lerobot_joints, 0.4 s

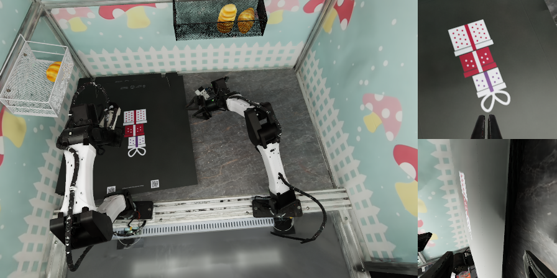R joints 24 140 104 -16 -62 41, 438 57 69, -11 92 -38, 3 -38 -92, 72. L joints 12 59 60 -61 14 23, 250 318 199, 51 -13 -85, -23 -97 1, 0. Camera -166 -7 965, 46 -2 -89, -2 -100 1
{"right_j1.pos": 24.1, "right_j2.pos": 140.1, "right_j3.pos": 103.7, "right_j4.pos": -15.9, "right_j5.pos": -62.3, "right_j6.pos": 41.4, "right_grip.pos": 78, "left_j1.pos": 11.6, "left_j2.pos": 59.2, "left_j3.pos": 59.7, "left_j4.pos": -60.9, "left_j5.pos": 13.8, "left_j6.pos": 22.8, "left_grip.pos": 0}

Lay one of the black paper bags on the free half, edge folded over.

{"right_j1.pos": 26.2, "right_j2.pos": 141.0, "right_j3.pos": 105.1, "right_j4.pos": -15.8, "right_j5.pos": -61.9, "right_j6.pos": 42.9, "right_grip.pos": 78, "left_j1.pos": 11.6, "left_j2.pos": 59.2, "left_j3.pos": 59.7, "left_j4.pos": -60.9, "left_j5.pos": 13.8, "left_j6.pos": 22.8, "left_grip.pos": 0}
